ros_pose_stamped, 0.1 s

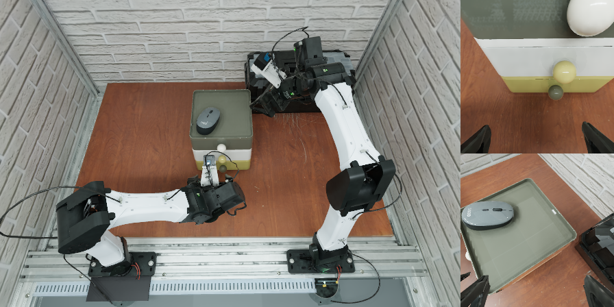R 411 -131 307, 39 63 -68, 85 -53 -1, 90. L 240 28 112, 81 1 -58, 0 -100 -1, 90. Camera -141 -39 908, 51 1 -86, -1 -100 -2
right_pose: {position: {x: 0.4105, y: -0.1311, z: 0.3067}, orientation: {x: -0.802, y: -0.440, z: -0.350, w: 0.200}}
right_gripper: {position: 0.0903}
left_pose: {position: {x: 0.2395, y: 0.0284, z: 0.1116}, orientation: {x: -0.890, y: 0.001, z: -0.456, w: 0.006}}
left_gripper: {position: 0.0903}

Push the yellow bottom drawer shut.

right_pose: {position: {x: 0.4107, y: -0.1320, z: 0.3036}, orientation: {x: -0.806, y: -0.439, z: -0.345, w: 0.198}}
right_gripper: {position: 0.0914}
left_pose: {position: {x: 0.2396, y: 0.0285, z: 0.1116}, orientation: {x: -0.890, y: 0.001, z: -0.456, w: 0.006}}
left_gripper: {position: 0.0914}
